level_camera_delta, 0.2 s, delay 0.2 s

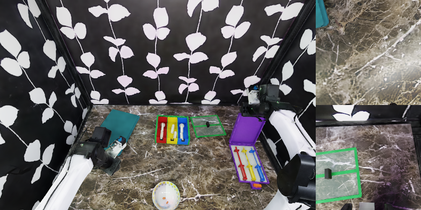R 434 601 544, 4 74 68, 100 1 -6, 32. L -201 683 291, 13 97 21, 87 -1 -50, 36. Camera 836, -1 72 70, 100 1 0

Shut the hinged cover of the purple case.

R500504502500500500489 L500500500500500500501
